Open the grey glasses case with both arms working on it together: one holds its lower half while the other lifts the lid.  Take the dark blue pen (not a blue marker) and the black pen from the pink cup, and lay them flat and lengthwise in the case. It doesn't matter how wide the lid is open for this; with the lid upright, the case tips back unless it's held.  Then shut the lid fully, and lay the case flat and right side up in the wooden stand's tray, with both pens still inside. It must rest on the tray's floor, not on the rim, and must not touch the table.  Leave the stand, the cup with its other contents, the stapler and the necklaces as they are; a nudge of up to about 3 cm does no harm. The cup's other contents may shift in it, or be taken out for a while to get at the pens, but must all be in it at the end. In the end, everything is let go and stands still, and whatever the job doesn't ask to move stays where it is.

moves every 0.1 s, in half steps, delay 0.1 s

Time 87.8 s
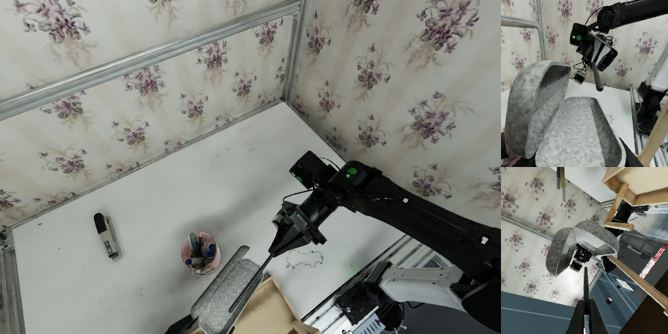C558 R508625272428520434567546441006 L486632248562499578578494438065

R473510486
R477514488
R484516488
R485514491502500501500
R484514495
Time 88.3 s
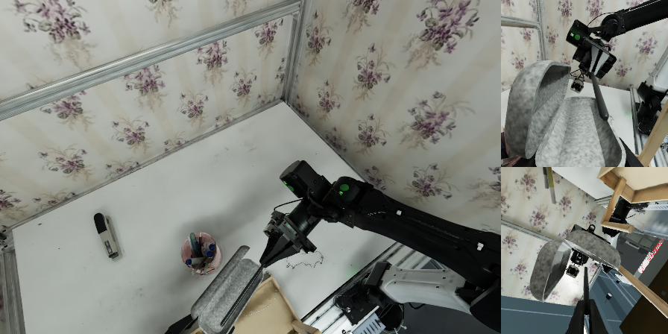C558 R504628268430519431569544442006 L486632248562499578578494438065

R486518492
R489520491
R489516491
R491514492506502501500
R491512495506502501500
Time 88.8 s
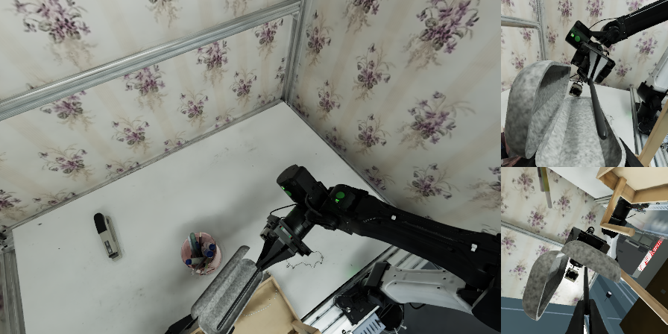C558 R502630266431518430569544442006 L486632248562499578578494438065

R492512497506504501500
R494512499506504501500
R496510500506504499500
R497506501507504500500
R497506501507504500500
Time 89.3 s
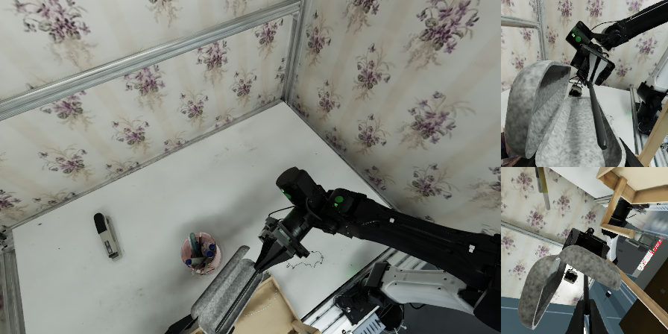C558 R502631266431517430569544442006 L486632248562499578578494438065

R497506501507504500500
R497506501507504500500
R498504499506504501500
R498504499506504501500
R498506499506502501500
R498508499506502499500
R498508499506502499500
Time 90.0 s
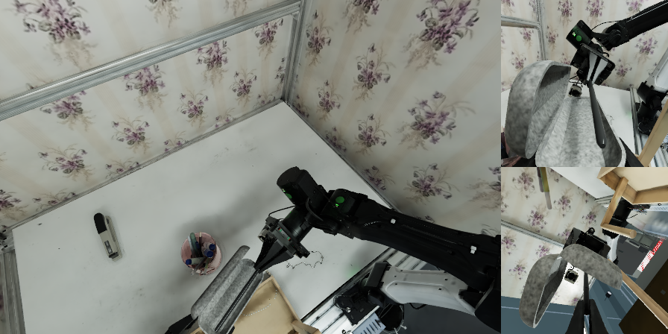C558 R502631266430517430569544442006 L486632248562499578578494438065

R498508499506502499500
R497508501507502500500
R497508501507502500500
R497506501507502500500
R497506501507502500500
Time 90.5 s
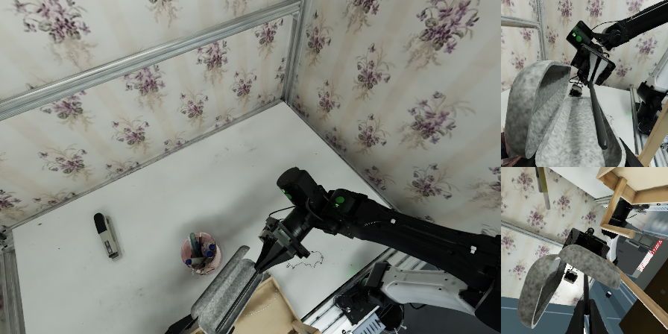C558 R502631266430517430569544442006 L486632248562499578578494438065

R494506501506504501500
R494504501506504501500
R494506501506504501500
R497508501506502499500
R498508499506502499500
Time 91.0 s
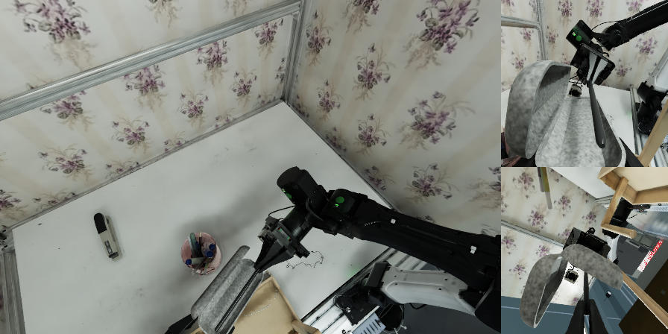C558 R502631266430517430568545442006 L486632248562499578578494438065

R498508499506502499500
R497508501506502499500
R497508501507502500500
R497506501507502500500
R497506501507502500500
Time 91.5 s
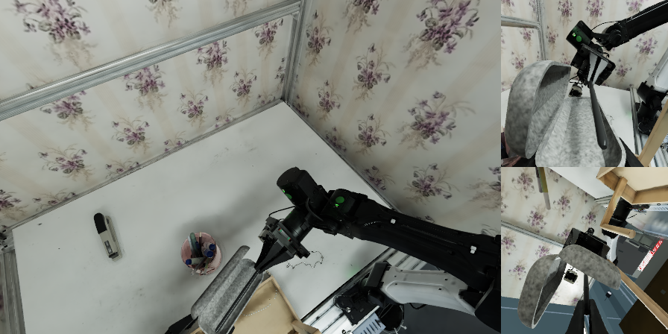C558 R502631266430517430569544442006 L486632248562499578578494438065

R496506502507502500500
R494504501506504501500
R494504501506504501500
R494504501506504501500
R497506501506502499500
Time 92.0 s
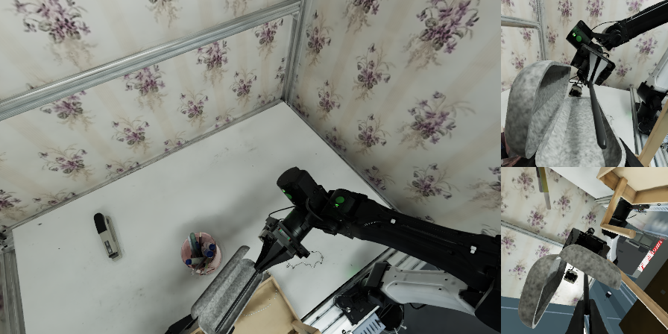C558 R502631266430517430569544442006 L486632248562499578578494438065

R498508499506502499500
R498508499506502499500
R497506501507502500500
R497506501507502500500
R496508502506502501500
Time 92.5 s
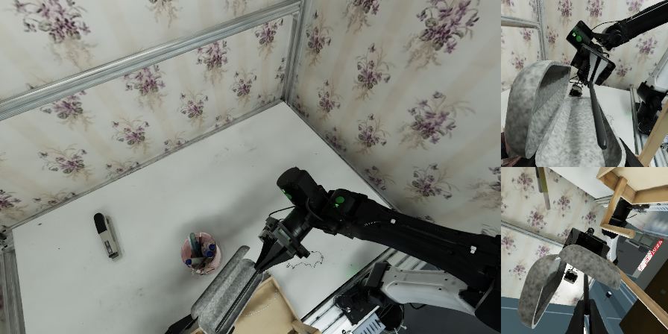C558 R502631266430517430569544442006 L486632248562499578578494438065

R493508503508502503500
R491512506510500504500
R486516510510500506500
R486516510510500506500
R489510510510500506500
